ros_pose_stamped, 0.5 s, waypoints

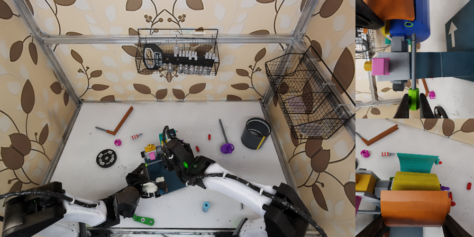R 293 -43 182, 71 27 -65, 39 -92 4, 72. L 246 85 134, 97 -16 -17, -18 -3 -98, 12. Camera -112 -78 901, 63 3 -78, 2 -100 -2
right_pose: {position: {x: 0.2931, y: -0.0429, z: 0.1821}, orientation: {x: -0.888, y: -0.188, z: -0.415, w: 0.064}}
right_gripper: {position: 0.0716}
left_pose: {position: {x: 0.2464, y: 0.0847, z: 0.1343}, orientation: {x: -0.510, y: 0.570, z: -0.504, w: 0.401}}
left_gripper: {position: 0.0120}

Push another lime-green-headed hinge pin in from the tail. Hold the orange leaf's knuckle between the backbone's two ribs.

right_pose: {position: {x: 0.2945, y: -0.0438, z: 0.1820}, orientation: {x: -0.889, y: -0.179, z: -0.415, w: 0.075}}
right_gripper: {position: 0.0302}
left_pose: {position: {x: 0.2460, y: 0.0815, z: 0.1391}, orientation: {x: -0.511, y: 0.567, z: -0.507, w: 0.400}}
left_gripper: {position: 0.0000}
